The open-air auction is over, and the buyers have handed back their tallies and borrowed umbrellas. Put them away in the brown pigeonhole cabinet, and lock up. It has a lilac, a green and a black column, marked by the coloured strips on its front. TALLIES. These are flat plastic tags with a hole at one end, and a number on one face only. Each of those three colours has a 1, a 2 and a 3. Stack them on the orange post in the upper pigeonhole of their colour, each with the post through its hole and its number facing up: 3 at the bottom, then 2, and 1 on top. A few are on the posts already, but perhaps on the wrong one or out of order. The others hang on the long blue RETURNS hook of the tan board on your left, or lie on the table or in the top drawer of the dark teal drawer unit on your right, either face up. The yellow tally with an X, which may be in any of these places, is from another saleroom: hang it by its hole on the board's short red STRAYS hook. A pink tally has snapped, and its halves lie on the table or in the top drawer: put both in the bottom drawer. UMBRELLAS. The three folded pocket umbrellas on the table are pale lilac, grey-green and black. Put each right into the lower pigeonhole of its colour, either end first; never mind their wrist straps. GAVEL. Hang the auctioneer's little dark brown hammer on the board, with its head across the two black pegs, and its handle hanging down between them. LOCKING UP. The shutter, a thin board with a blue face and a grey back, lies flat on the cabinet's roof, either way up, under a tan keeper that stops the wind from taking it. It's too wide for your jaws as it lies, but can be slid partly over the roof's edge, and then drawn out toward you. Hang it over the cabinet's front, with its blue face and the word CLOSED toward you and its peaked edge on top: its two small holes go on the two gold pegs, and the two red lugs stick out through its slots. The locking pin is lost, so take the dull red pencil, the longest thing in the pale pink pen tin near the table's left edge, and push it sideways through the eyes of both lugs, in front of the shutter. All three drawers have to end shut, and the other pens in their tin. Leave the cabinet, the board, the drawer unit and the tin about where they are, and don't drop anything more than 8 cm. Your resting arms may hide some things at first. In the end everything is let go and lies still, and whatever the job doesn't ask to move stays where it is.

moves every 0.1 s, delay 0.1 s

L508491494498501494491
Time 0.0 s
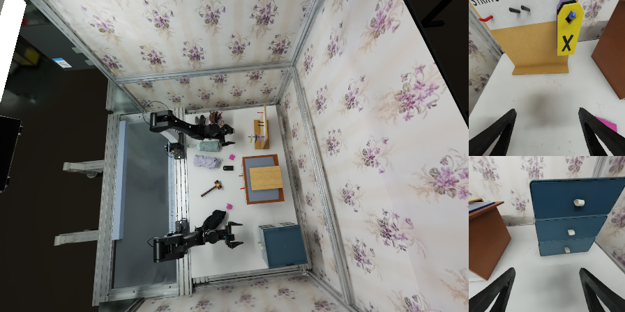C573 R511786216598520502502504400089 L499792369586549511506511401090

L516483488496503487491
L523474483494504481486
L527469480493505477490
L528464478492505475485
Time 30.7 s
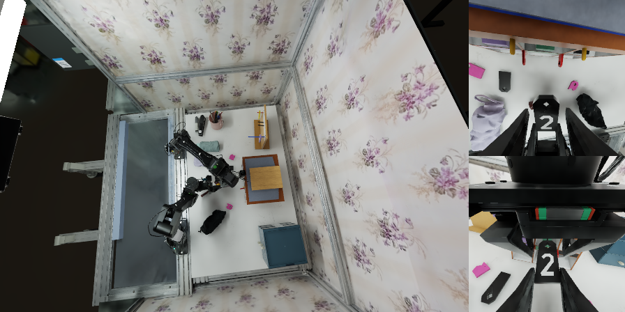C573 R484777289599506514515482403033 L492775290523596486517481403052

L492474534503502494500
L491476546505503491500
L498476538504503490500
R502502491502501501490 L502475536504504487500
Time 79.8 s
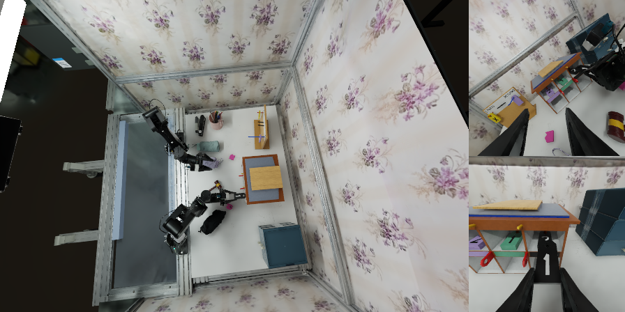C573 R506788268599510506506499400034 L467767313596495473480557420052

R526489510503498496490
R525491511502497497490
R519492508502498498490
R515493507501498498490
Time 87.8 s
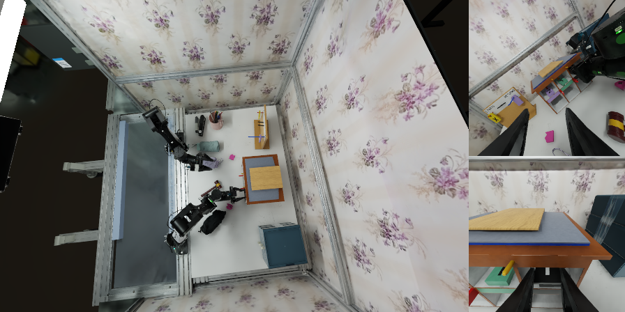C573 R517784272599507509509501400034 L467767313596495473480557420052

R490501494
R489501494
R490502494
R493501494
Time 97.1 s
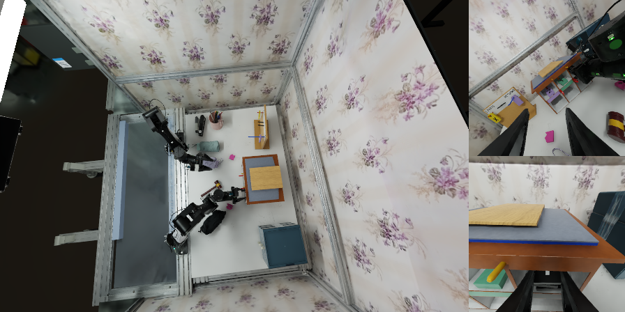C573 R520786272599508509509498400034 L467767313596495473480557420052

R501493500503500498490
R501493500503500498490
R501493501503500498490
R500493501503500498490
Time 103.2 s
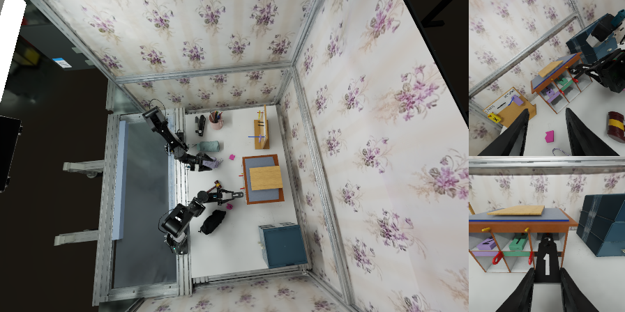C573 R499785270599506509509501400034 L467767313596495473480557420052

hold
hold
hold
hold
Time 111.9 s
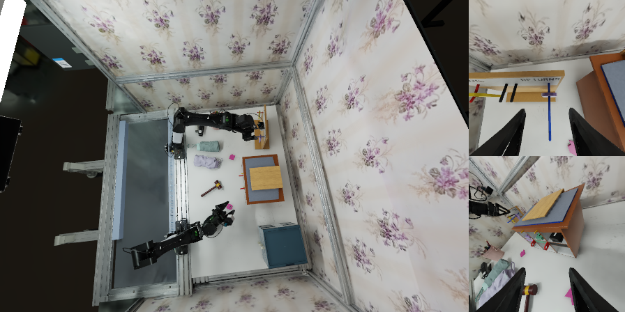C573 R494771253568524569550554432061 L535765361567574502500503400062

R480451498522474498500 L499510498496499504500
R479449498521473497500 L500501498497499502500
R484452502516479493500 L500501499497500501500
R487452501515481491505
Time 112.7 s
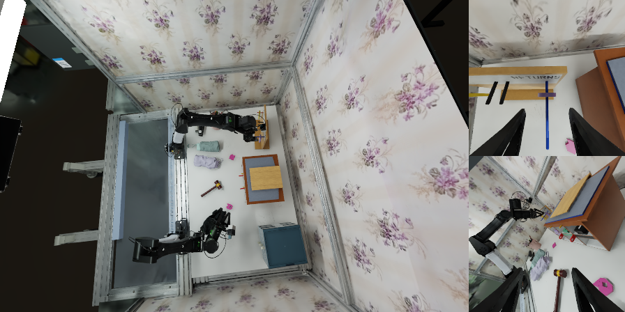C573 R487764249542508590554578468067 L535767360565576500500500400062

R494460498507490487500 L500503500
R496462496507491487500 L500503500
R495465495506492488500
R494465495506492488500
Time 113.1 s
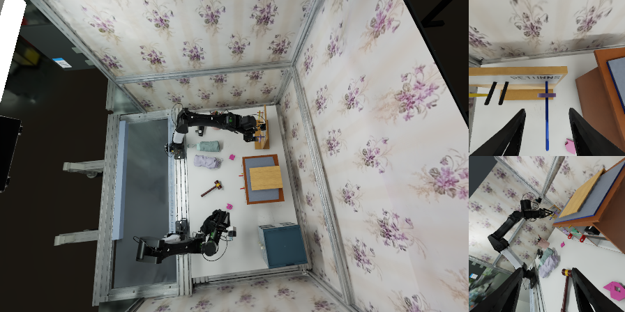C573 R486760248535500594555581479067 L535767360564577500500499400062

R493467495505493487500
R493471497503495487500
R493473499501497486500
R494475500500498486500
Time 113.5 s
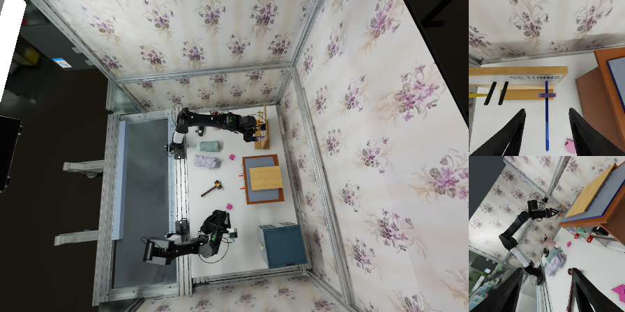C573 R485757246529495596556582487067 L535768360564577500500499400062

R496479499499499487500
R498482499499500488500
R499483499499501489500
R500483499500501489500
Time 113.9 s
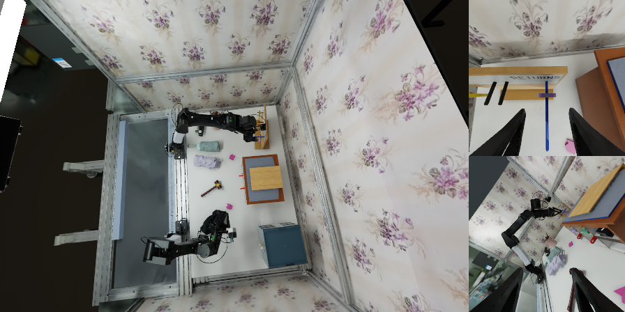C573 R484755247527494596558581488067 L535768360564577500500499400062

R500484499500501490500
R501488499500501492500
R502493499500501495500
R501497500
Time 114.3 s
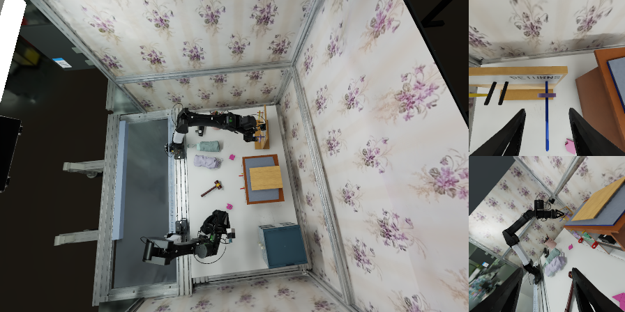C573 R483751246527492596565575488067 L535768360564577500500499400062

hold
hold
hold
hold
hold
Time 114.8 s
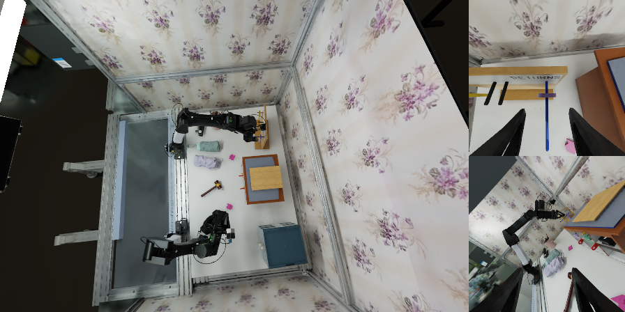C573 R483751246527492596566575488067 L535768360564577500500499400062

hold
hold
hold
L505508501
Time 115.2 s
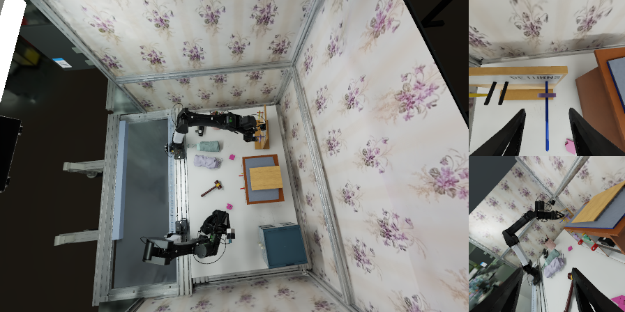C573 R484751246527492596565575488067 L535768360564577500500499400062

L509514501
L512517501
L511516501
L509508501
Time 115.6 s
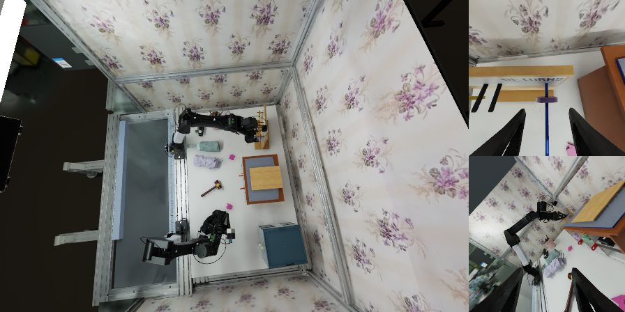C573 R484751246527492596565575488067 L537774360563578500500499400062

L508503501
L508501501
L509503501
L509504501
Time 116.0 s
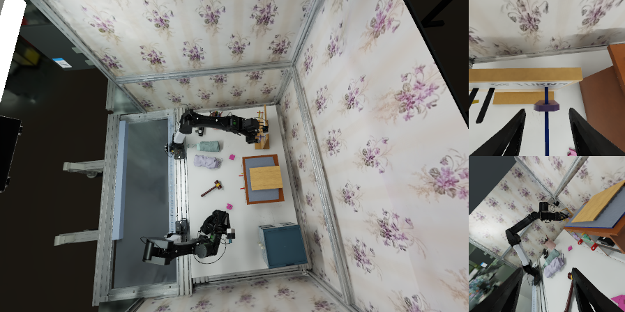C573 R484751246527492596565575488067 L539776360563578500500499400062

L509503501
L508500501
L507495501
L506492501
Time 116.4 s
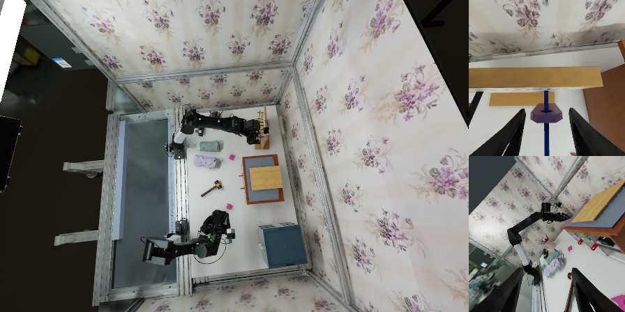C573 R484751246527492596565575488067 L540779360562578500500499400062

L505492501
L505492501
L505492501
L504492501
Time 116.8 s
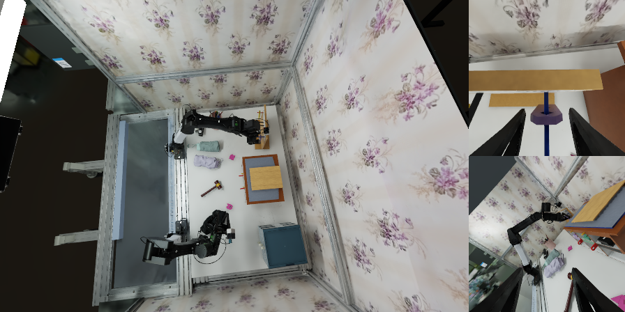C573 R484751246527492596565575488067 L540779360563578500500499400062

L504493501
L503495501
L502497501
hold
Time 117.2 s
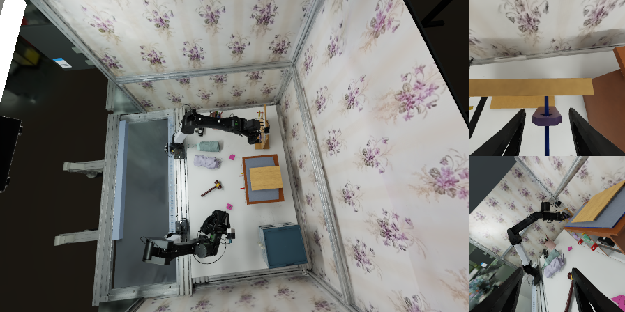C573 R484751246527492596565575488067 L542777360564577500501499400062

hold
hold
hold
L499500500500500500460
L499500500500500500460
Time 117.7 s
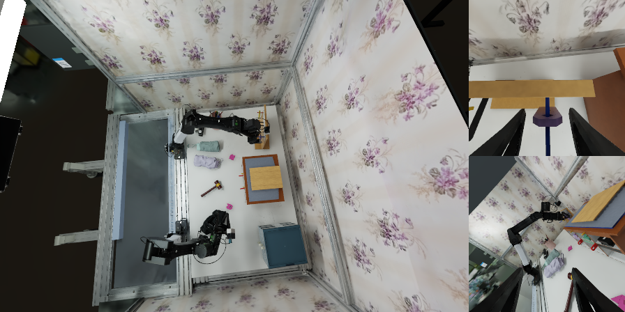C573 R484751246527492596565575488067 L542777360564577500501499400053

L499500500500500500480
L499500500500500500489
L499500500500500500489
L499500500500500500489
R504499512 L491499500
R507498525 L482499500
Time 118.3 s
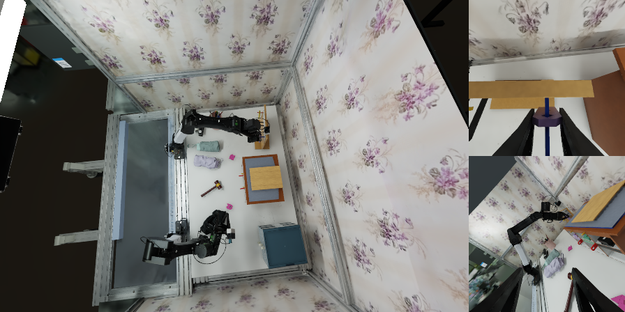C573 R484751247528492596565575487067 L542777360564577500500499400034

R510497532 L474499500
R514497529 L466498499
R515501516500504502500 L465498500
R512502507500504502500 L465497500
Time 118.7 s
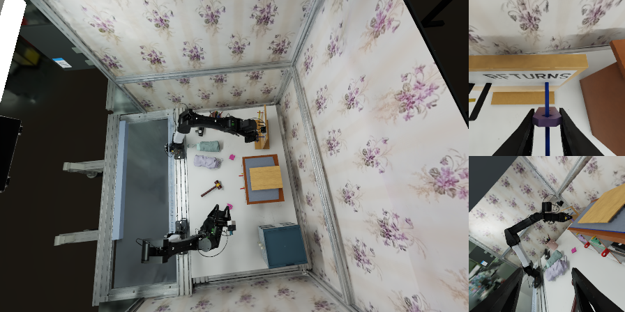C573 R485750257525492597566574490067 L535777360565576500501499400034

R509502501500503501500 L468497500
R506501501 L470496500
R504500501 L473494500
R504500501 L474492500
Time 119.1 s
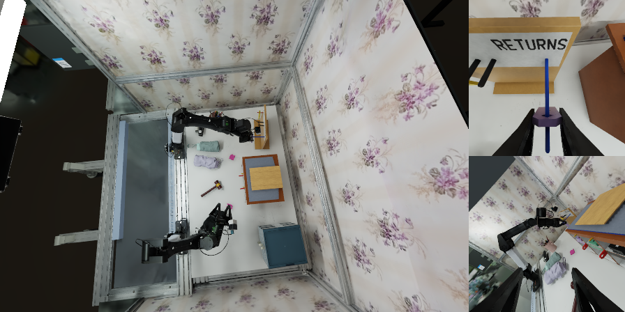C573 R486750256527492596565575488067 L528777360564576500501499400034

R503500501 L472491499
R502501501 L471491499
L465492499
L462493499
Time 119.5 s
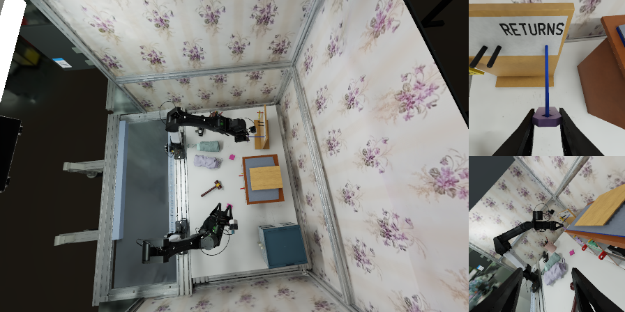C573 R487750257527492596565575488067 L520776360564577500501499400034

L468489485493505500490
L477484470487510498490
L486486471487509498490
L486489463484511499490
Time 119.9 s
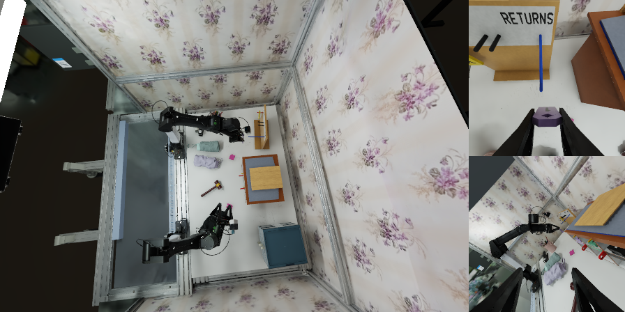C573 R487750257527492596565575488067 L513773357565575492495493400034

L485489457481513499490
L486489462484512499490
L485485457482513498490
L486482453480514497490
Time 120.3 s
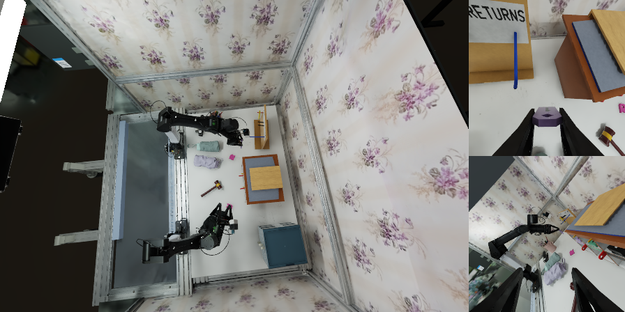C573 R487750257527492596565575488067 L511772349564574477487481403034

L487484461483512498490
L487482457482513497490
L486480454480514497490
L487482461483512497490
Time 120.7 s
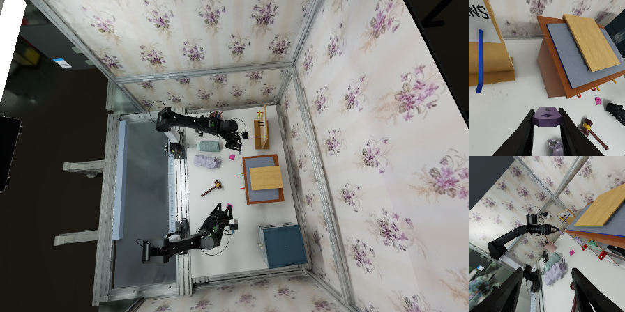C573 R487750257527492596565575488067 L509770337561568458476465409034

L486480458481513497490
L485478455480514496490
L486480462483512496490
L485478458481514496490
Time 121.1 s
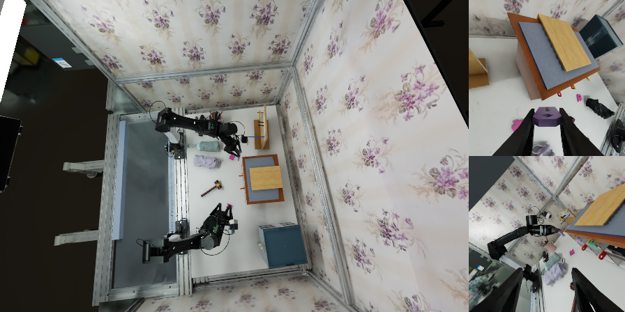C573 R487750257527492596565575488067 L507768326556559442466452419034

L485475456479515496490
L486477464483513496490
L485478460482514496490
L485478457480515496490
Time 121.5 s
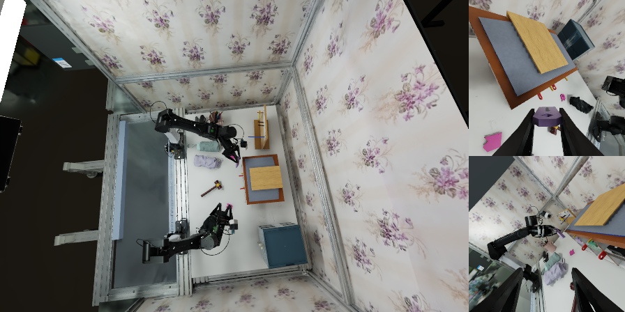C573 R487750257527492596565575488067 L505764318551549430458443429034

L486483464483513497490
L486482461482514498490
L486482459480515498490
L487488465484513499490
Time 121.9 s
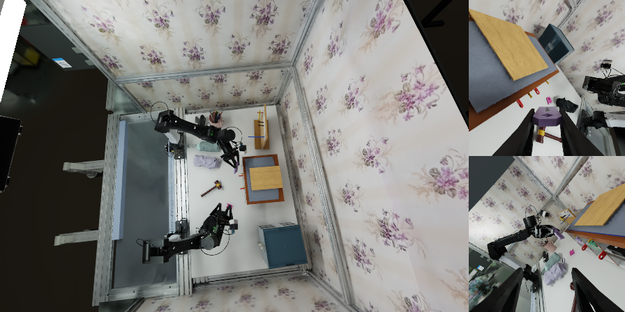C573 R487750257527492596565575488067 L503758306544533417448433446034

L485488462482514499490
L485484460481515498490
L487486468484513498490
L486484465483514498490
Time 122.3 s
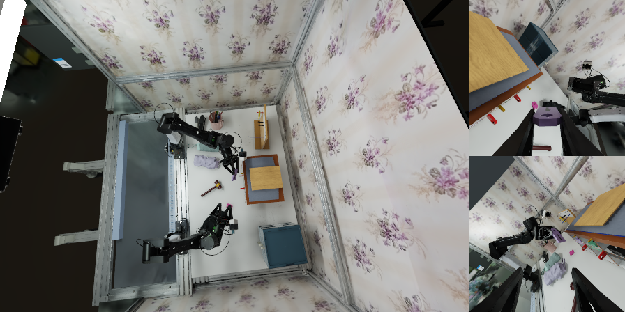C573 R487750257527492596565575488067 L500757295534520408443426464034

L485481463481515497490
L486484469484513497490
L484486468484513497490
L485483472485512497490
